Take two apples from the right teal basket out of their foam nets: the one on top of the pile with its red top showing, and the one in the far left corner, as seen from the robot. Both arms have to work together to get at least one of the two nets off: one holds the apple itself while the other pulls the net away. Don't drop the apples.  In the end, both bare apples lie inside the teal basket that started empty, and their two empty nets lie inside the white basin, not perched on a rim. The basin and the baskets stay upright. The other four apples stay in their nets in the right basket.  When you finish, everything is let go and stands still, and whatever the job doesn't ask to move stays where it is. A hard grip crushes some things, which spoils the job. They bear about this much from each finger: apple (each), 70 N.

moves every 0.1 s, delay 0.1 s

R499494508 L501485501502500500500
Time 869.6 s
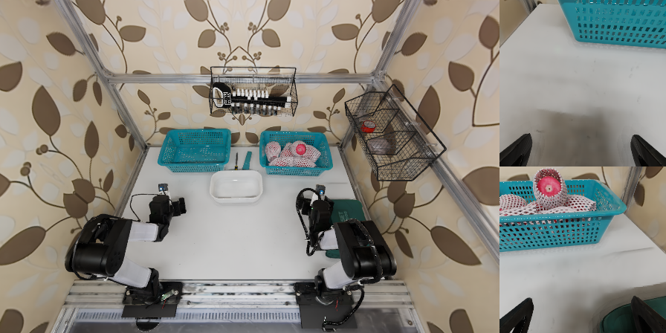C551 R571702377517533593598499483095 L412712374481555582598502521094

R498487515 L502470503504500500500
R497485516 L502467504504500499500
R496475528 L504458506504500499500
R495470537 L505458503500501500500
R493467544498499500500 L507460502496505500500
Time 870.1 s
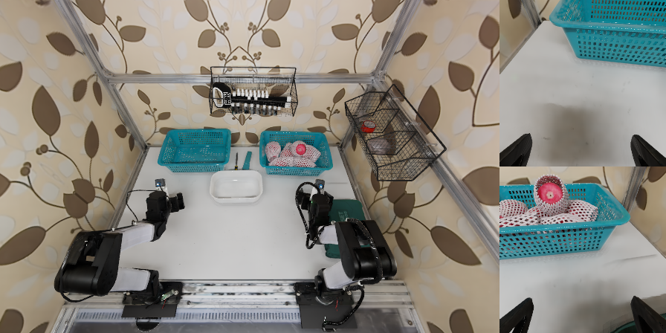C551 R571699381517534593598499483095 L412703375481551584598501521094

R492472543495498500500 L508463503494509501500
R493488534490497500500 L508474502492512501500
R492499532484494500500 L510483501489518502500
R492502534481492501500 L510485502489521502500
R493504526484493501500 L510486502492519502500
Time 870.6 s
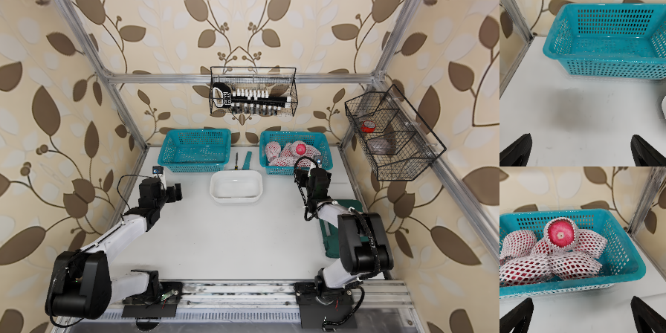C551 R568684401514536592599499486095 L414687378491555583599501510094

R494506525482491501500 L514484504493522501500
R494511524479489500500 L515486504492524501500
R493507531477488501500 L515483506493527501500
R493505530478487501500 L516481507493529501500
R492504523479487501500 L517483505493530500500
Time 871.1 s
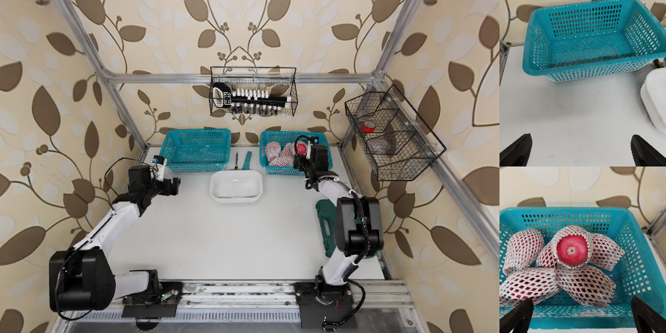C551 R566681416504552585600499496095 L417679382510561579599502485094

R492504517480488501500 L518484504493531500500
R494507505484491501500 L518485502493530499500
R495509497489494500500 L517486500494528499500
R497512492492496500500 L515489497495524499500
R499509495494498500500 L513491495496520499500
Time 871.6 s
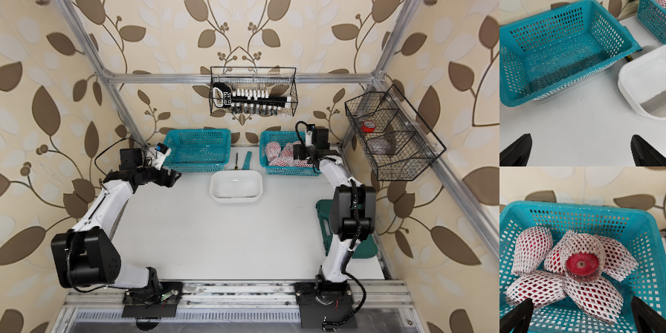C551 R564678423495564577600500507095 L420672387531566568591500458094

R500505499497499500500 L511492494497516499500
R500503501 L509492495498513499500
R500501502 L507491497498511499500
R501499502 L506490498499511498500
R501498502 L505490499499510498500
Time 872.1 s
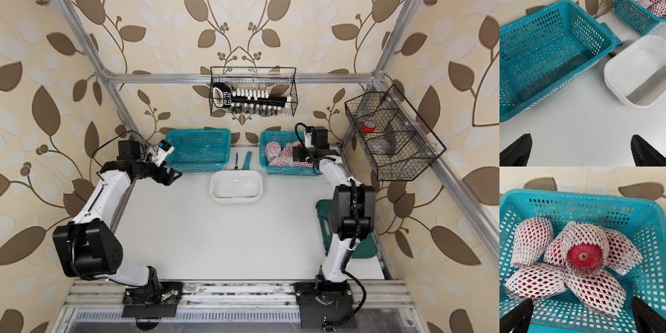C551 R563681421494568573600500508095 L423669386542568559582499443094

R501498501 L504493498499508498500
L504495497499506498500
L503497497500504498500
L502497498500503498500
L502497499500503498500
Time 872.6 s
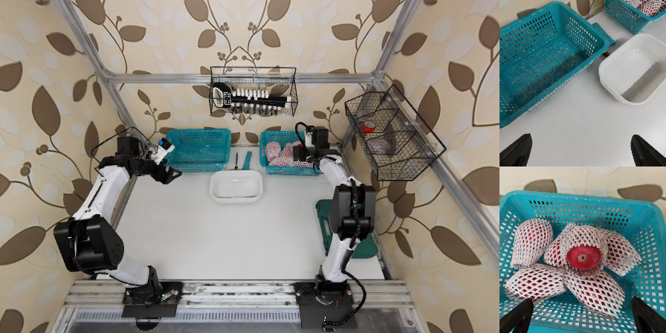C551 R564680422494567574600500508095 L424667386546569556578498437094

L502497499
L501497500
L501498500
hold
hold
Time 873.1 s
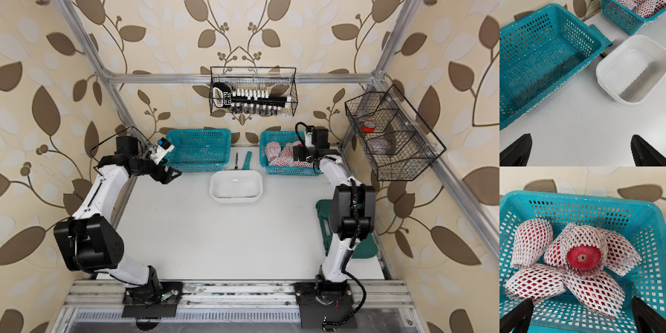C551 R564680422494567574600500508095 L424667386549568555577497436094

hold
hold
hold
R500510507495500500500
R500519513491500500500
R500524519487500499500
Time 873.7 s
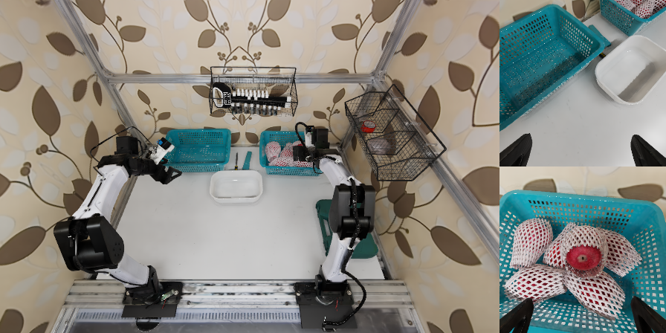C551 R564681423494568573600500508095 L424667386549568554576497435094

R501526516485500499500
R501523513485500499500
R501521511485500499500
R501522509487500499500
R501524507489500499500
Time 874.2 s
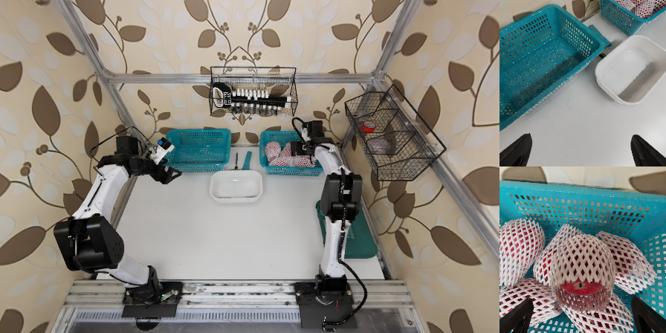C551 R563688434494577564600501508095 L424667386549568554576497435094

R500523503492500499500
R500519504495500499500
R500510502497500499500
R500504501
R500500499499500499491
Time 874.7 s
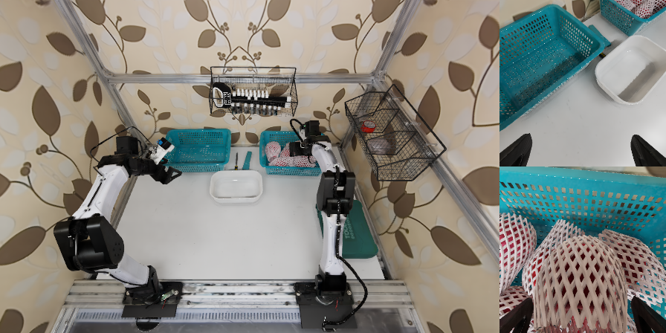C551 R563695437494581559600501509095 L424667386549568554576497435094

R500500499499500499491
R500500499499500499482
R500500499499500499482
R500500498499500499482
R500501499499500499482
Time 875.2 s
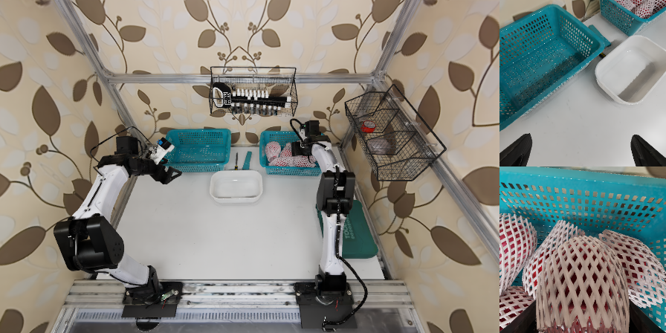C551 R563695437494581559600501509074 L424667386549568554576497435094

R501501499499500499482
R501501499499500499491
R501501499499500499491
R501490494500500500491
R502478489501501500490
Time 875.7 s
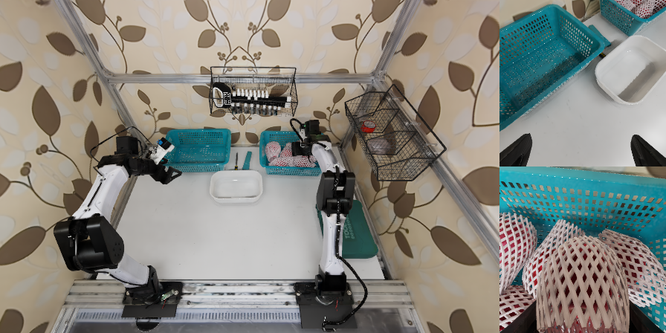C551 R563695437494581558600501509074 L424667386549568554576497435094

R502471483
R501465478
R501458474
R501455474503500500490
R499450472505500500490
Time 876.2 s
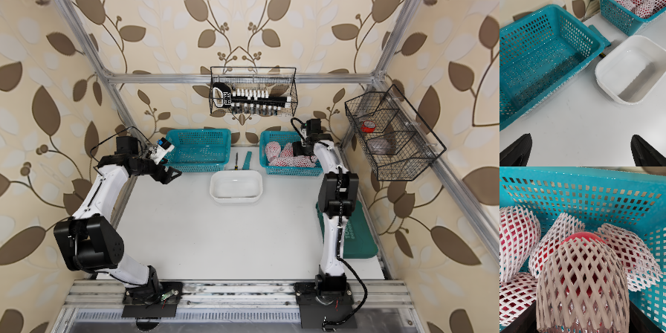C551 R563691433494582556600501509074 L424667386549568554576497435094

R496444469506500500490
R489444462506500501490
R483447457505500501490
R473462457503500501490
R466474461
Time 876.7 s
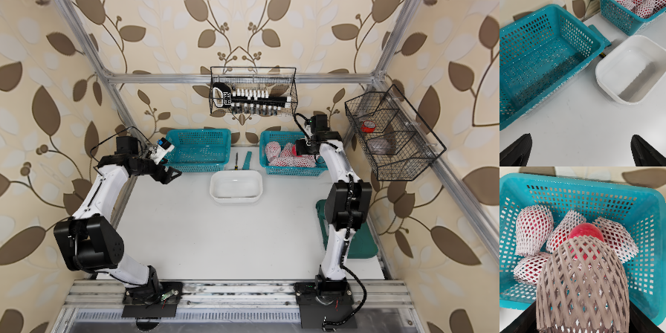C551 R562674419495580559600499509074 L424667386549568554576497435094

R467485467
R466495473500503502490
R465498479500504502490
R462500482501504502490
R474496486502504502490
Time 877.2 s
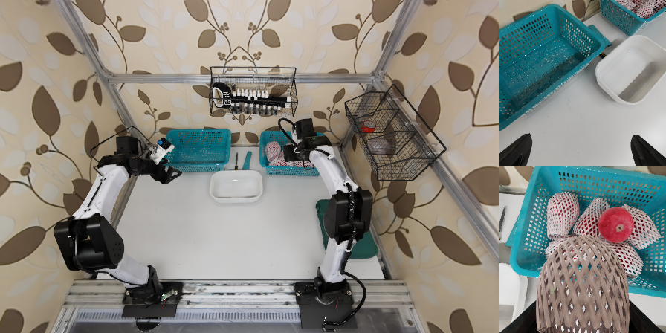C551 R547672408494582557599499512074 L424667386549568554576497435094

R475496489503505502490
R472494492505505502490
R465497492505505502490
R470495493505504502490
R470496495505505503490
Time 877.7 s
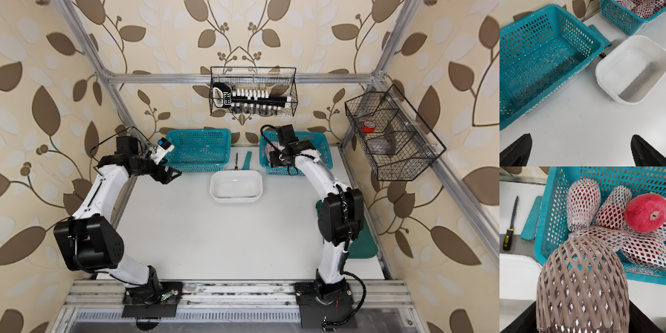C551 R533676403495583556599498512074 L424667386549568554576497435094

R470500497505506503490
R464504496505506502490
R470505498504504502490
R470508498503504502490
R470508499503505502490
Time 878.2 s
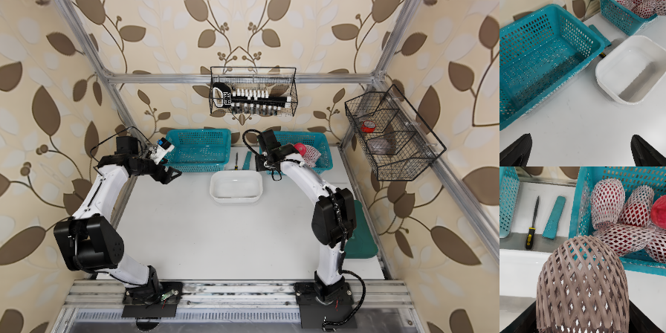C551 R520677400495582558599498511074 L424667386549568554576497435094

R463508499504506502490
R469503500504504502490
R468501499505504503490
R468500500505505503490
R462502500505506503490
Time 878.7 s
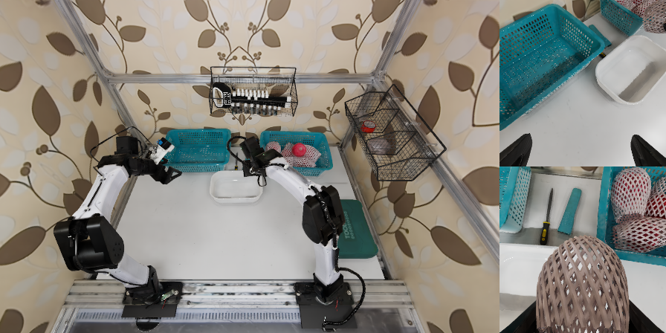C551 R508681397497582558599497510074 L424667386549568554576497435094

R469502499504505502490
R470505496503504502490
R471505496503505501490
R464506496503505501490
R473505495502505501490
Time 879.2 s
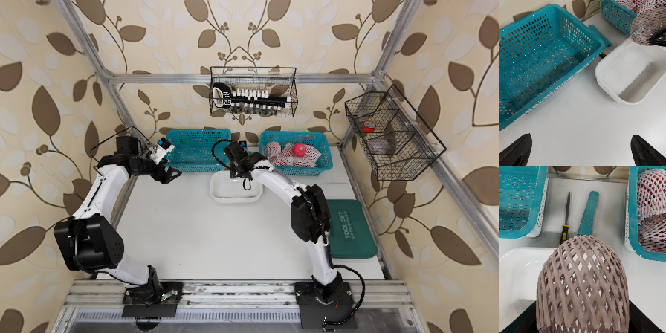C551 R494684396497579561600498508074 L424667386549568554576497435094

R475506493501504500490
R480504494501505500490
R478502497502505501490
R480504495502504500490
R485505494501504500490
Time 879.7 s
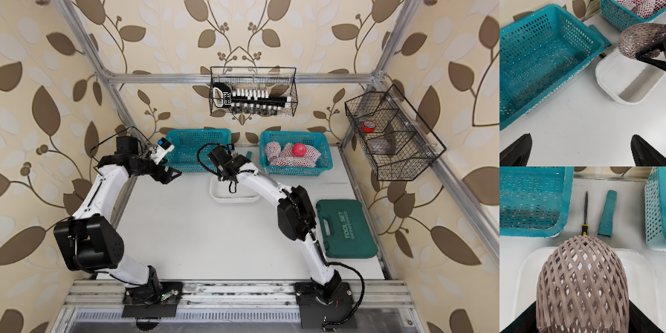C551 R483686395497579562600498507073 L424667386549568554576497435094

R489502495501504500490
R492499497502504500490
R493497497502504500490
R492498497502503500490
R492499497502503501490
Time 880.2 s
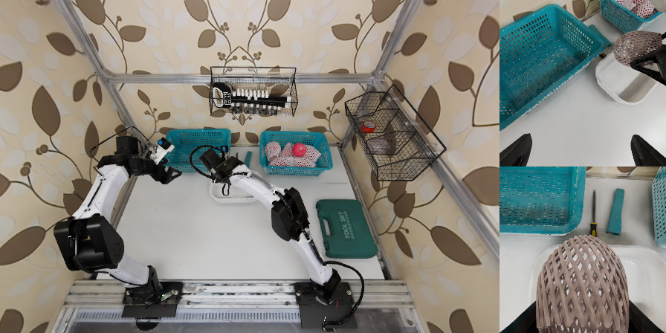C551 R477686393498578563600498506073 L424667386549568554576497435094

R492500497
R493500497
R495500498
R499501498
R501501498
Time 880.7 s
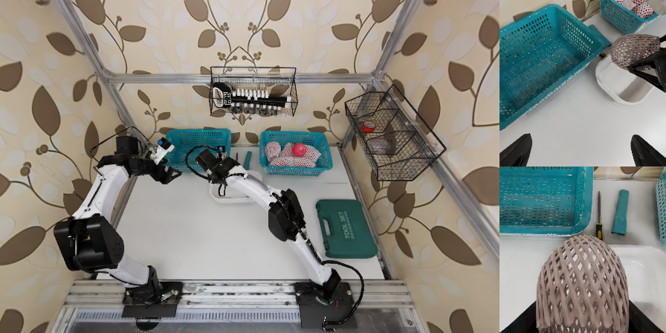C551 R473686392497577563600499505073 L424667386549568554576497435094

hold
hold
hold
hold
hold
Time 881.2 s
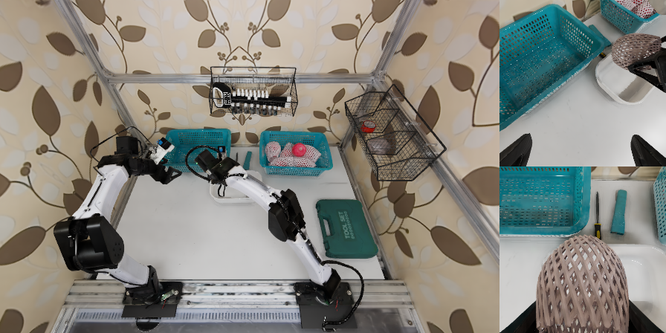C551 R473685392498577564600499503073 L424667386549568554576497435094

hold
hold
hold
hold
hold
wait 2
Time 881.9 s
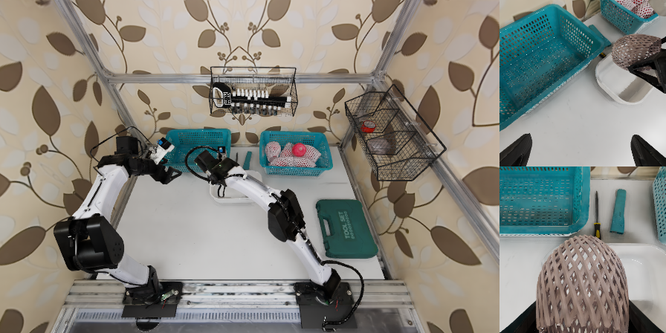C551 R473686392499577564600499503073 L424667386549568554576497435094

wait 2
R499509501
R498518502
R497529505
R494532508
R493532510503500503490
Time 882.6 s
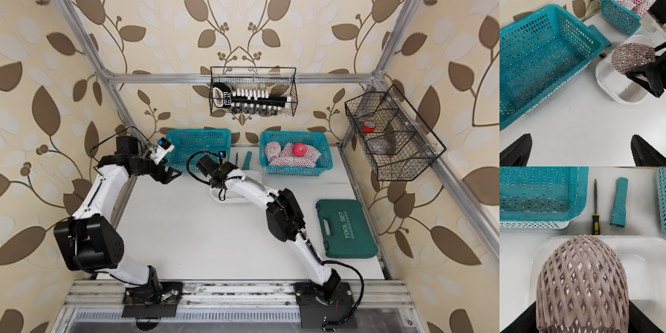C551 R474694391501578562600496503073 L424667386549568554576497435094

R492530511503500503490
R493524510503500504490
R494519509503500504490
R495510508503499504522
R494502508503499504522
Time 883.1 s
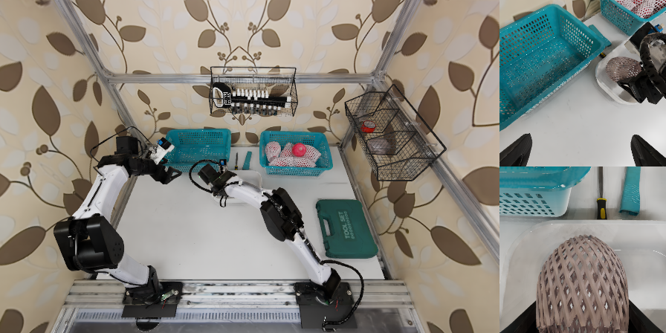C551 R474706391501578562600496503076 L424667386549568554576497435094

R496500507502499503515
R496498506
R497499505
R497499504
R497486502
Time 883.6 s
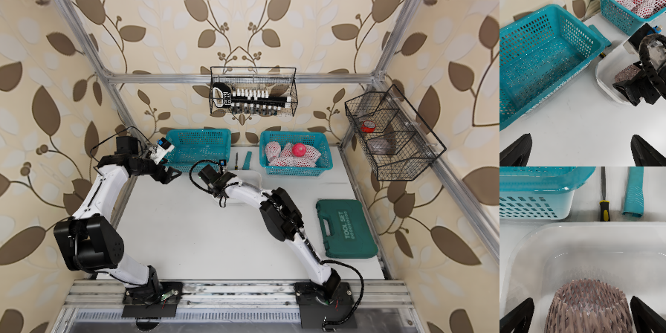C551 R473706392500577564600498503093 L424667386549568554576497435094

R498473499501499502500
R502450497
R507431494502500503500
R525424497502500503500
R543423500503500504500
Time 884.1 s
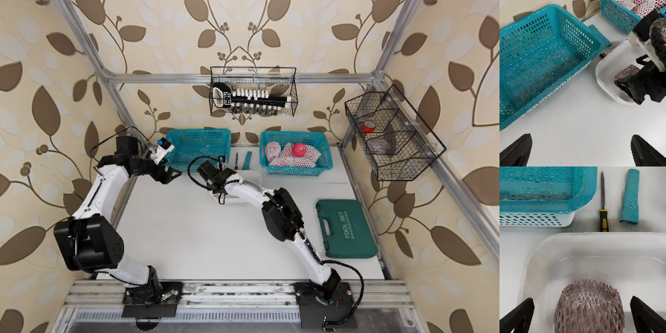C551 R473698392499577564600499503093 L424667386549568554576497435094

R539441501502500503500
R542462504
R538481504
R540491503498497499500
R540483507500497501500
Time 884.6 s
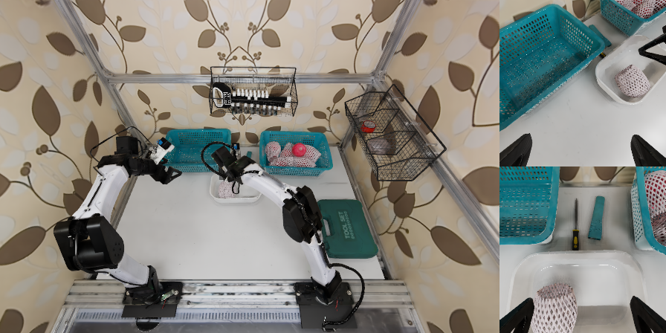C551 R489685395500577564600499501093 L424667386549568554576497435094

R541473512503498503500
R540469512505497504500
R538471511505497504500
R538475511505496504500
R537477512505496504500
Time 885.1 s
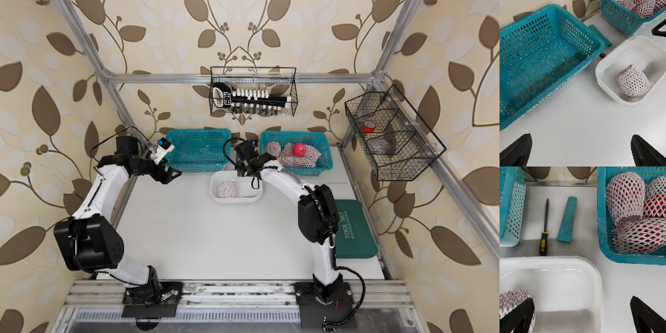C551 R507684400502578563600497500093 L424667386549568554576497435094

R523479508504496504500
R522478509505496504500
R526478510505496503500
R533480510505496503500
R527478509506497503500
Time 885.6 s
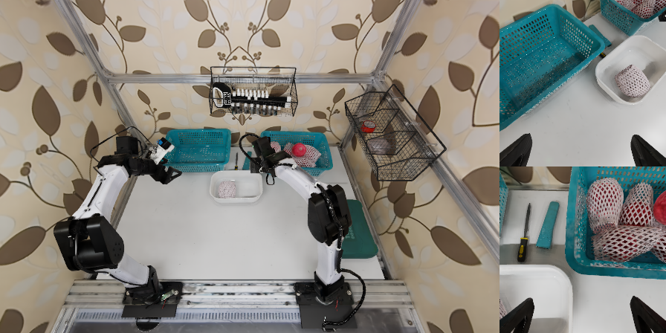C551 R521684404501578563600497502093 L424667386549568554576497435094

R526479509506497503500
R526479510507496503500
R532481511507495503500
R526480509506496503500
R526479511507496503500
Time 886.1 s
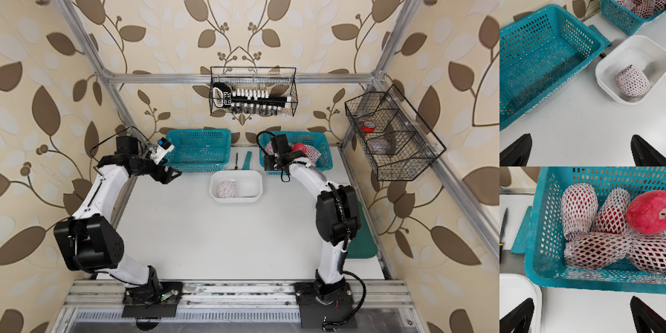C551 R536684408501577563600497501093 L424667386549568554576497435094

R526479512508495503500
R531481513508495503500
R524480510507496503500
R523478510508496503500
R519479510508495503500
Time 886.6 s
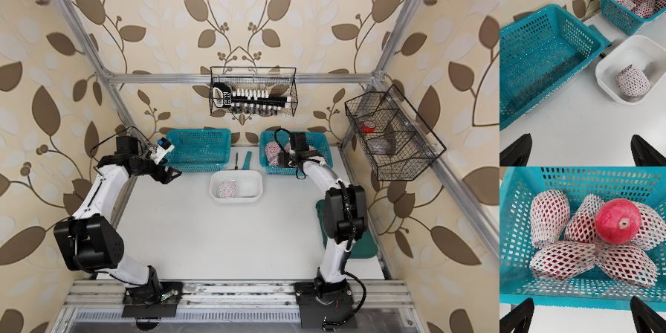C551 R549685413501576565600498501093 L424667386549568554576497435094

R519480509508495503500
R520481509507496502500
R515482507507496502500
R509482506506496502500
R506483506506496502500
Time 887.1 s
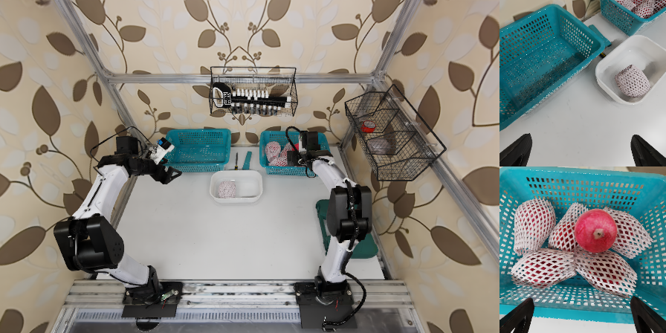C551 R558684416499574567600498503093 L424667386549568554576497435094

R506484505505497502500
R506484505505497502500
R505484505505497502500
R505484506506497502500
R505484507506497502500
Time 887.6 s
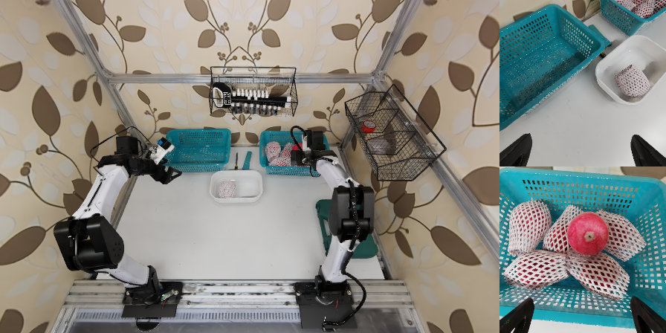C551 R562684417498573568600499505093 L424667386549568554576497435094

R502485506505498502500
R499486504505498502500
R497486504504498502500
R497486504504498502500
R497487504504498502500
R497487504504498502500
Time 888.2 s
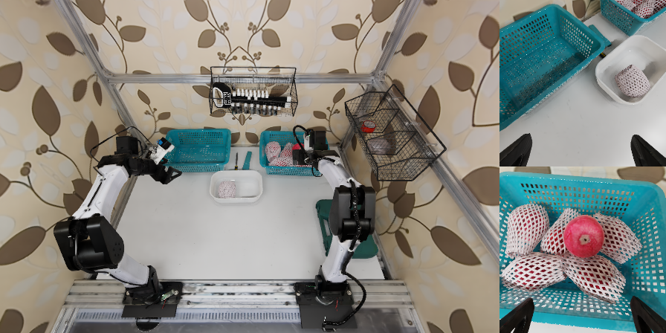C551 R563683417497572569600499505093 L424667386549568554576497435094

R498487504504498501500
R499487503504499501500
R500488503503500500500
R501490502
R501492501
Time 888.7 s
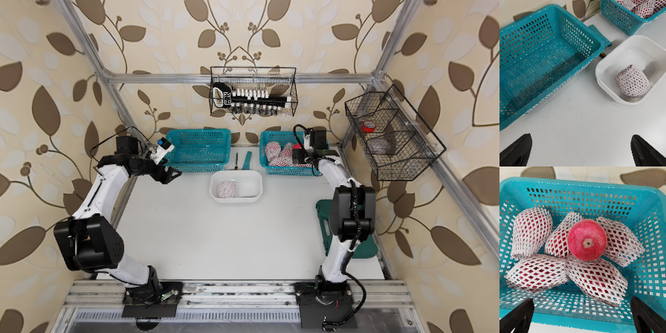C551 R563682418495571570600500507093 L424667386549568554576497435094

R501495499
R500497498
R501497498
R501498498
hold
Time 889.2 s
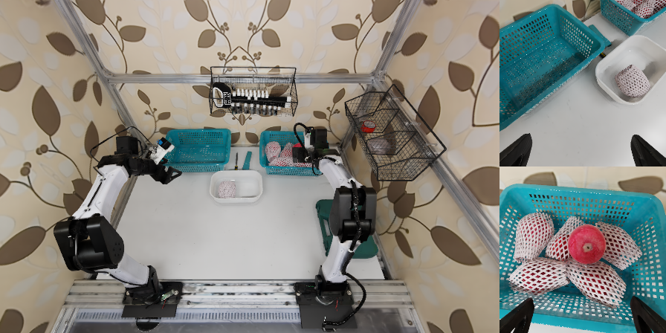C551 R563680419495570571600500507093 L424667386549568554576497435094

R500503499
R500503499
R500503499
R500503499
R500503499
R500503499
R500503499
R500503499
R500503499
R500510505
R501518512497500500500
R503526522496500500500
R504533532495500500500
R505537534495500500500
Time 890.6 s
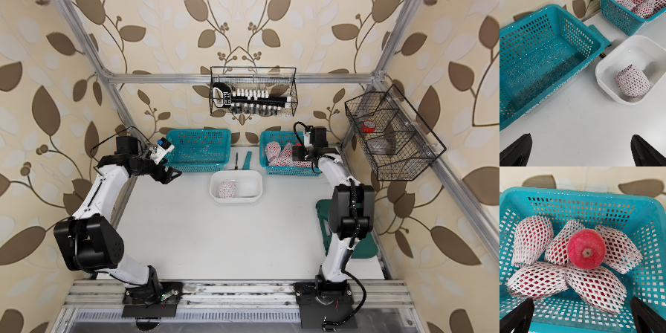C551 R563681421495570572600500507093 L424667386549568554576497435094

R505536533495499500500
R503533530496499500500
R502530528
R500530524
R499530521
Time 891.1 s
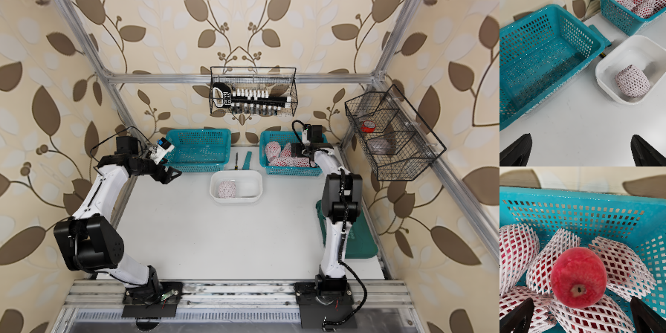C551 R564691435496572570600500506093 L424667386549568554576497435094

R499527517498499500500
R499525515
R498519511499499500494
R499515508499499501494
R499513504499499501488
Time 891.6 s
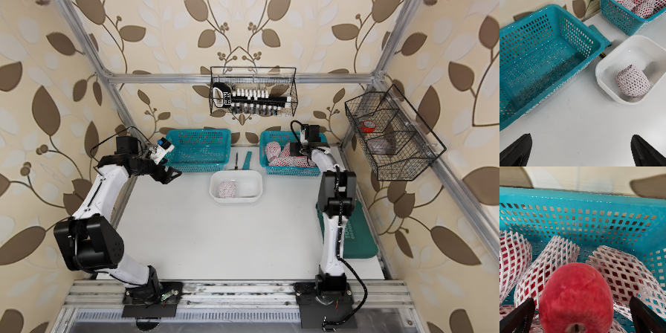C551 R564696441496572569600500506092 L424667386549568554576497435094

R498513504499499501488
R499513504499499500488
R500512504499500500488
R501512504499500500488
R503511502499501499488
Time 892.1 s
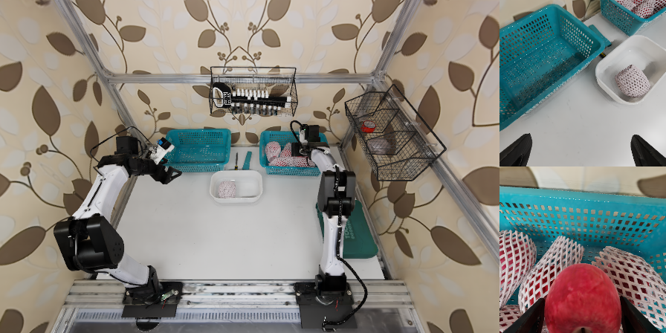C551 R563696441493572569600502508070 L424667386549568554576497435094

R503510501499501499488
R503510499498501499488
R502510498498501499494
R502510497497501499494
R502495493499501499494 L506500500497498497500
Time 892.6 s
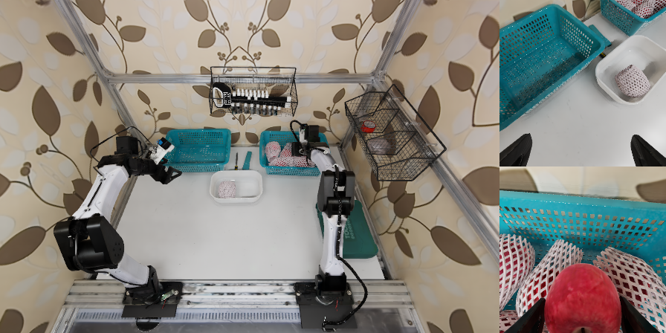C551 R563697443494571571600501508069 L424667386549568554576497435094

R502480489502501500504 L512501500494497494500
R502472488 L514501500493497492500
R500460481504500500500 L519501500491496489500
R498446477506499500500 L524500499489496487500
R496437475508498501500 L526498499489496486500
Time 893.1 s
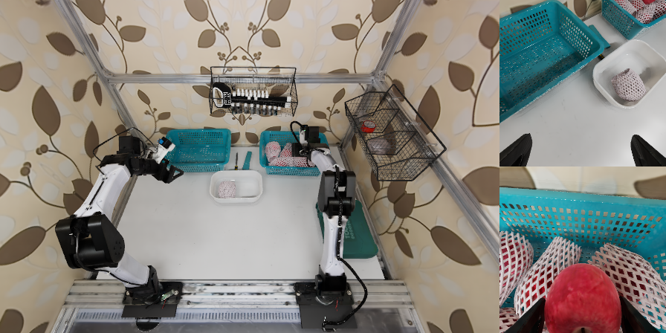C551 R564696441495570571600500507069 L426668386551568552579488440094

R486435471510493501500 L529497498488495484500
R476435470513488502500 L531497497486495482500
R476440476513487502500 L526497498488496484500
R468446477513483504500 L526497499488495484500
R459451477515479505500 L528496500488495483500
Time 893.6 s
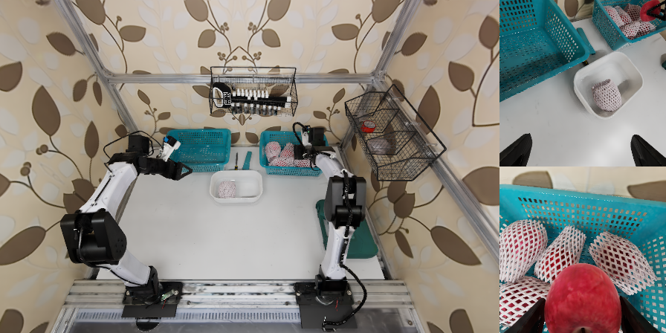C551 R563688431493569572599500511069 L435668386558566547579469447094

R460453480515481505500 L526495500490496485500
R455446480517478505500 L527497499489496484500
R450444480518476506500 L528499499487495483500
R456444483519479505500 L525500498488496485500
R454442483520478506500 L527503497487496484500
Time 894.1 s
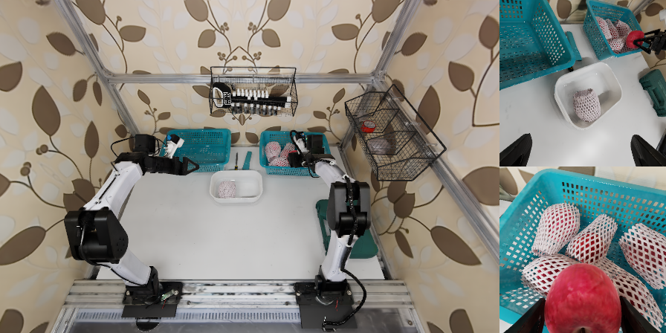C551 R554689421477568570596503529069 L442666387566561544575450457094

R451442482520477507500 L528504497486496483500
R455445483519479507500 L525504497487496485500
R450448479517478507500 L526503497487496485500
R446452477516476508500 L527502498487496484500
R449455478515478508500 L525502497488496485500
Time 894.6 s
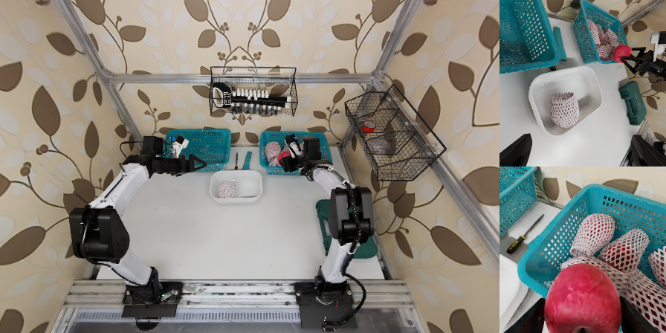C551 R542685415460560569587503548069 L452666387574554541567431472094

R446458476514477508500 L526501498488496485500
R444460475514477509500 L525500498488496485500
R446460476514477509500 L525500498488497485500
R444460475513477510500 L525500498488497485500
R444460476513477510500 L525500499488496485500
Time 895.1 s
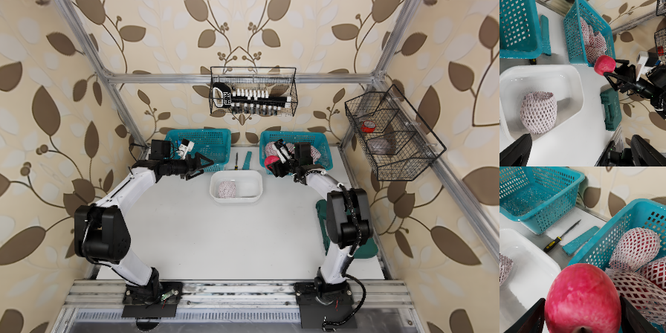C551 R526684408443555561575505566069 L460666387580546539555418486094

R444459478514478510500 L525501499488496485500
R445459479515479510500 L525501499488496485500
R450462481514480510500 L523500499490496486500
R456466483512482510500 L520500500491497488500
R462469485511484509500 L517499500493498489500
